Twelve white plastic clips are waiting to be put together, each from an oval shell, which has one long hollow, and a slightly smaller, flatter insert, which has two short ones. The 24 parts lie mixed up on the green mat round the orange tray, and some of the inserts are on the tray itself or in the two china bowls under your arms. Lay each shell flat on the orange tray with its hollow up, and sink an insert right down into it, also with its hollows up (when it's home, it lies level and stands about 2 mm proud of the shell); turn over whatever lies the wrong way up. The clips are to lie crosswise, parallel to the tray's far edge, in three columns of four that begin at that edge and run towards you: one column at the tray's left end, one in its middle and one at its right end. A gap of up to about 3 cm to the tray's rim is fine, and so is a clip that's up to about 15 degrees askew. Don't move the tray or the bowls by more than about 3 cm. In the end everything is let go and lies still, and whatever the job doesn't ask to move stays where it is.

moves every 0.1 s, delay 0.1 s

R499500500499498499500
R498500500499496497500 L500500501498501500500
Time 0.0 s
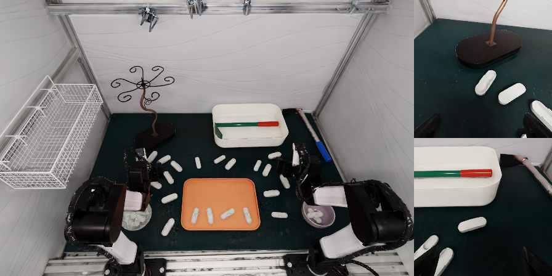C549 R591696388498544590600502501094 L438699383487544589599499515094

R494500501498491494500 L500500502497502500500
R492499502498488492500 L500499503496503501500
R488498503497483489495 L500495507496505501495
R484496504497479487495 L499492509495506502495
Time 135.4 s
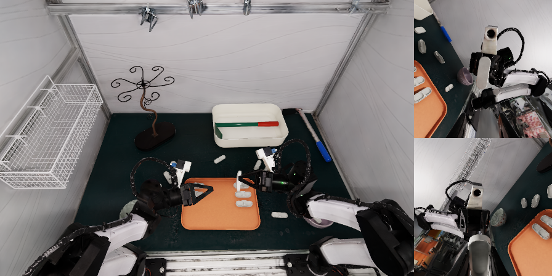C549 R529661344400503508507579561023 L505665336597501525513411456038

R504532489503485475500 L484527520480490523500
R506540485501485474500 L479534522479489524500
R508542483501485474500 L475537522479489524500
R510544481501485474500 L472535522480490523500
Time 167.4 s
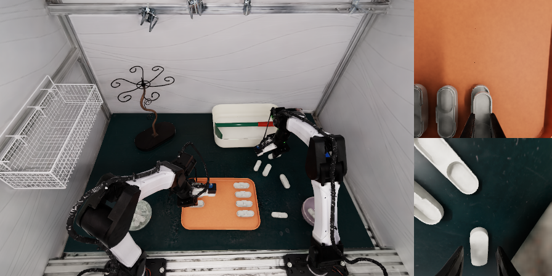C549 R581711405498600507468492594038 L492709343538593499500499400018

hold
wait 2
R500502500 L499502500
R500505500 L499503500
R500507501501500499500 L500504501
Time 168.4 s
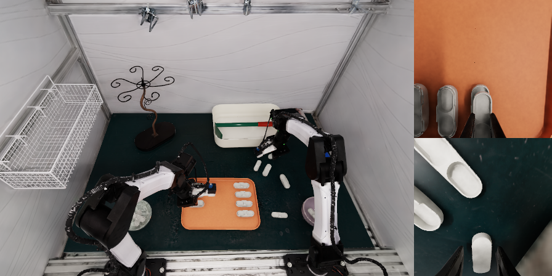C549 R581714404498600507468493594038 L492709343538592499500499400018

R501507503 L500508502
R500505503 L500508502
R501503503 L500507502
R501501503 L500507502
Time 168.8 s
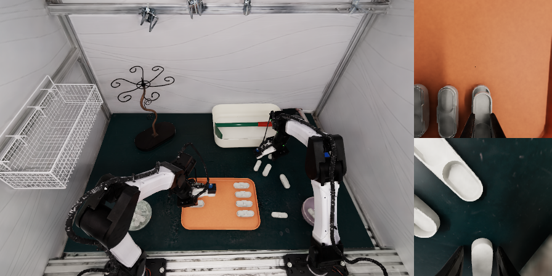C549 R581716404498600507468493594038 L492709344538592500500500400018

R501500503 L499507501
R501500502 L499507501
L499507501
L499505500
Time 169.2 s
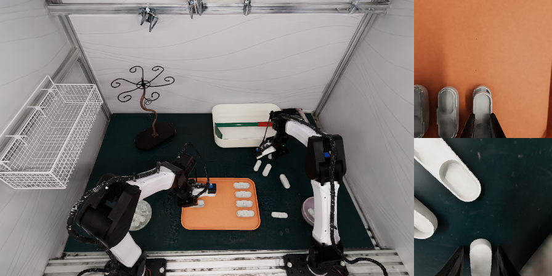C549 R581716405498600508468492594038 L493710344538592499500499400018

L499502501
hold
hold
R500500500500500499479 L499500500501500500514
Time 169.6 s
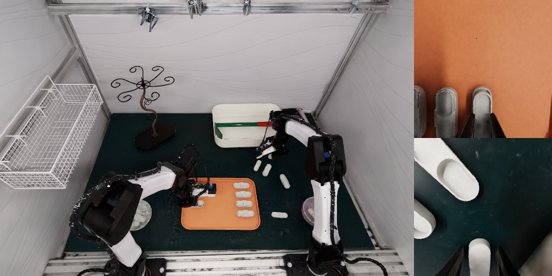C549 R582716405498600508468492594038 L492711344537593499500499400018

R500500500500500500479 L500500500501500500509
R500500500500500500488 L500500500500500500505
R500500500500500500494
R500500500500500500494
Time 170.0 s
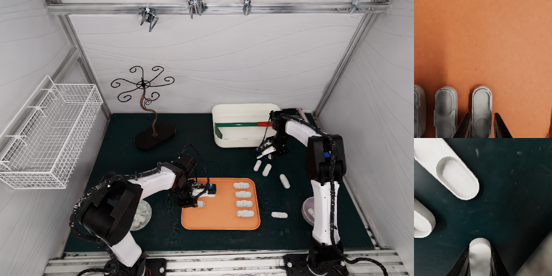C549 R582716405498600508468492594023 L492711344537593499501499400027

R500500500500500500494
R500500500500500500504 L500499500500500500492
L500499500500500500492
L500499500500500500489
L500499500500500500493
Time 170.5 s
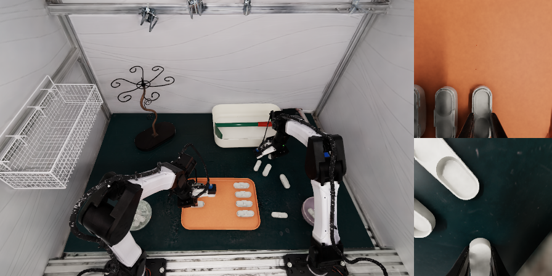C549 R582716405498600508468492594023 L492711344537593499501499400017

L500499500500500500510
L500499500500500500513
L500499500500500500508
hold
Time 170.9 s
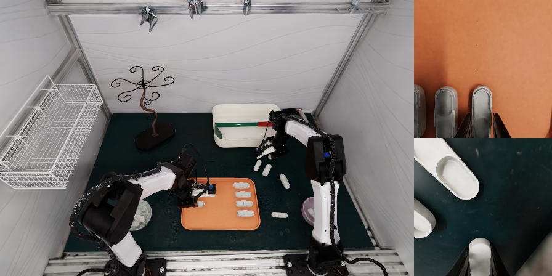C549 R582716405498600508468492594023 L492711344537593499501499400026

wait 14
R500497500 L501497501
R500495500 L500496500
R500488500 L500491500
R500480500 L500488499
R500471500499500503500 L500481499501500498500
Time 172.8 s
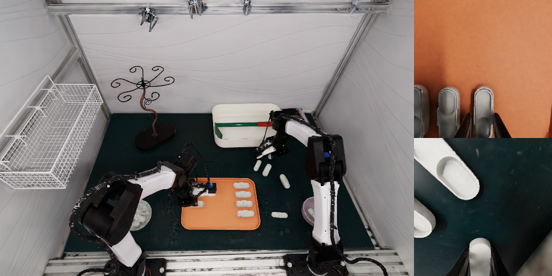C549 R582715404498600507468493594023 L492710344537593499501499400026

R499463501500501505500 L501477499501500496500
R497462498499501510500 L501475497500500492500
R495463492497501514500 L502475497499500489500
R488464486496502520500 L505477495499500485525
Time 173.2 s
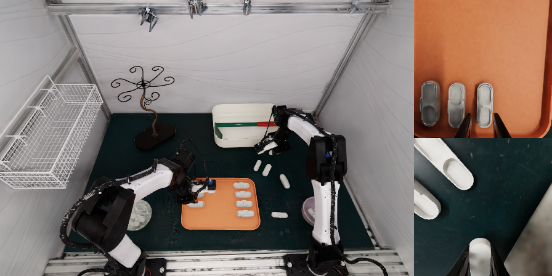C549 R582708405493600506470492595023 L492703345541591501502500400026

R481463482496502524500 L508477494499501482525
R472463475497502527500 L510478493500502480514
R466459470498502528500 L511481492499502479500
R462457465498502528500 L511484491499502480500
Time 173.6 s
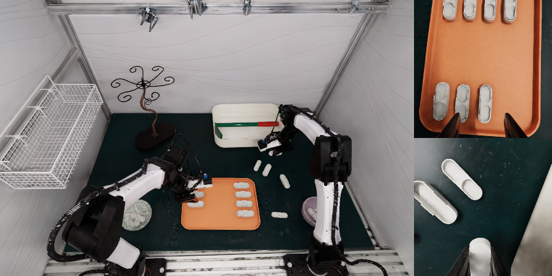C549 R578705399474596500474493596023 L493696345555584503505501400051

R460456467500503527500 L512484492500503480500
R464461472500503523500 L512485493500502482500
R463462473500504522500 L511485494501502483500
R462462475501504522500 L511485494501502483500
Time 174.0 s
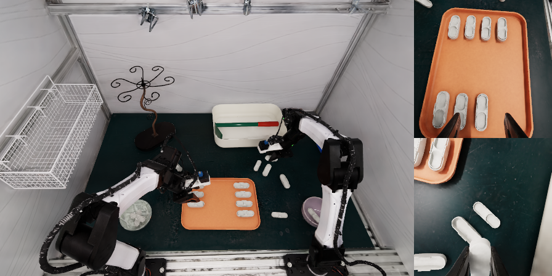C549 R570698389455589497479493597023 L495692344567575503504500400051

R459462471501503522500 L510485495500501483500
R467466481502502517500 L508489495500501487500
R468465482502503517500 L508489496500501487500
R467465480502503519500 L508488495500501486500
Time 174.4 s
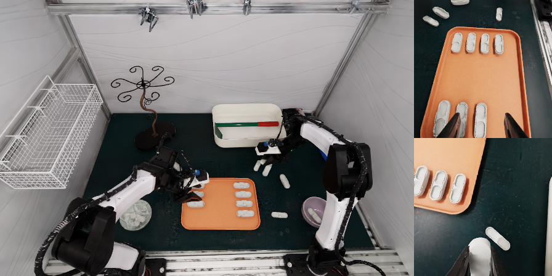C549 R561693380442581496482492598023 L497688343575566504505501400051

R463465470500503521500 L508486495500501485500
R470466479501502517500 L507488495500501487500
R469464481502503518500 L508487496501502487500
R468465480501503519500 L508487496500501486500
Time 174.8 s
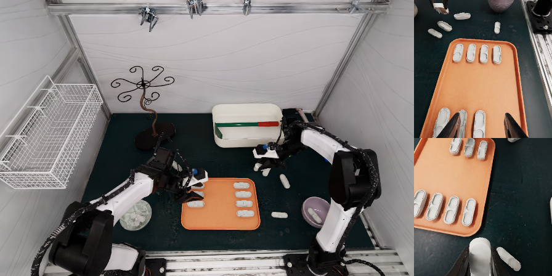C549 R554688373433574496485492599023 L499685343581559505505501400051

R464465471500503521500 L507486495500501485500
R470466479501502517500 L506488495500501487500
R470464481501503518500 L506486496501501487500
R469464480501503519500 L507485496501501486500
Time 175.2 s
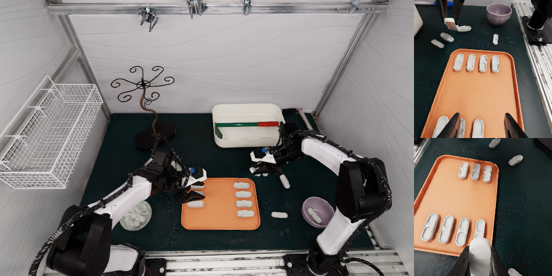C549 R547684365424565496489493599023 L500682343586551505506500400051

R465465471499503521500 L507484496501501485500
R472467479501502518500 L506487496501502487500
R472463482501502520500 L506486497502502486500
R470463481501502522500 L506485497502501485500
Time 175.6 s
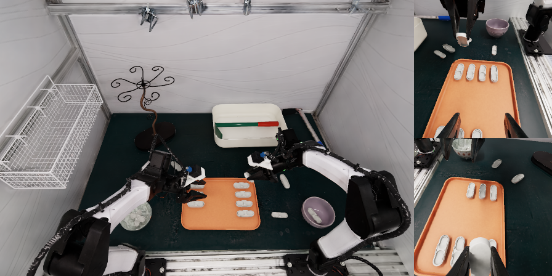C549 R540680357417555497493494600023 L501678342591542506507499400051

R469465476500502522500 L505485496502501485500
R467460474500502525500 L506482496502501482500
R468457479501502527500 L506481498503501481500
R475461486501501523500 L505484497503502484500
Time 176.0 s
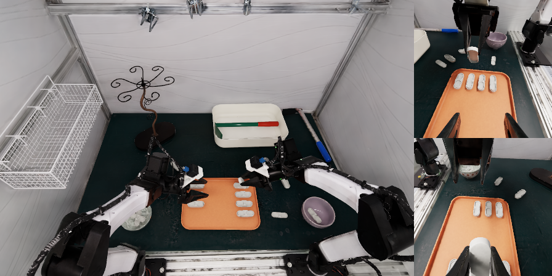C549 R532677347409541499498499600023 L503676341595530507508497400051

R478460489502501525500 L504482498504501483500
R480459491502502527500 L504482499505501482500
R484463490503501523500 L502488498504501485500
R485460493505500523500 L503489499504502486500
